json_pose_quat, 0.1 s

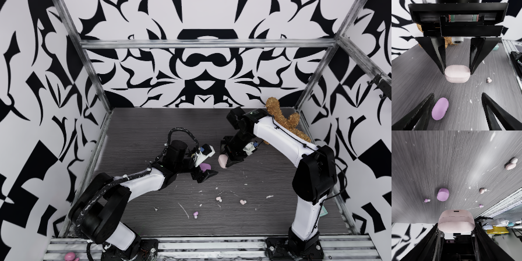R 309 -62 151, -13 38 -92, -95 -30 1, 58. L 288 -2 146, 27 -87 -42, -95 -31 1, 85. Camera -115 73 879, 62 -1 -78, -1 -100 1
{"right": {"position": [0.309, -0.062, 0.151], "rotation": [0.115, -0.790, 0.579, 0.168], "gripper": 0.058}, "left": {"position": [0.288, -0.002, 0.146], "rotation": [0.322, 0.683, -0.493, 0.433], "gripper": 0.085}}

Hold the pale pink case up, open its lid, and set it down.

{"right": {"gripper": 0.054}, "left": {"position": [0.296, -0.021, 0.137], "rotation": [0.329, 0.677, -0.497, 0.431]}}
